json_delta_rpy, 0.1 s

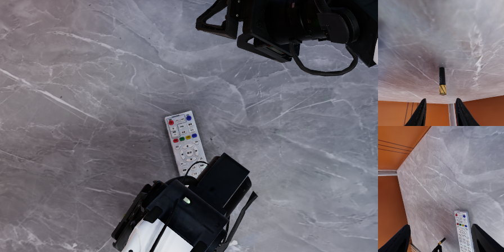R 450 -157 182, 42 59 -69, -21 -68 -70, 75. L 267 46 65, 37 34 -86, -64 77 3, 39. Camera 150 -3 768, 30 -10 -95, -32 -95 0

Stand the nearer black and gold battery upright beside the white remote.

{"right": {"grip": 0.82}, "left": {"position": {"x": -0.4, "y": 0.0, "z": 3.6}, "rotation": {"roll": -0.2, "pitch": 0.0, "yaw": 0.0}, "grip": 0.43}}
